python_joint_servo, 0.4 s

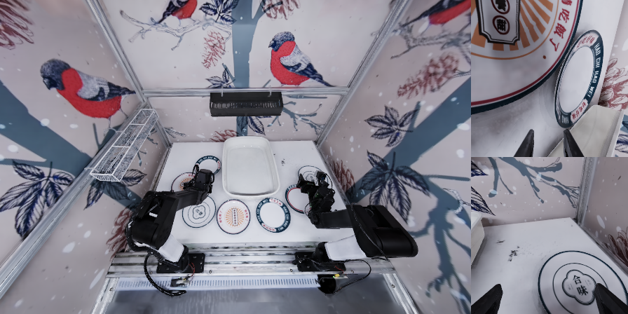R joints -2 88 11 68 10 2, 361 -342 120, 97 -20 -16, -20 -98 -3, 93. L joints -16 96 39 12 -15 -104, 397 232 45, 73 7 -68, 68 3 73, 29. Camera -50 61 794, 64 0 -77, -1 -100 -1
right.servo_j([-0.031, 1.537, 0.196, 1.194, 0.174, 0.042])
right.gripper.move(0.093)
left.servo_j([-0.275, 1.668, 0.687, 0.212, -0.256, -1.815])
left.gripper.move(0.029)

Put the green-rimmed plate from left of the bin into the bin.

left.servo_j([-0.267, 1.669, 0.715, 0.212, -0.248, -1.826])
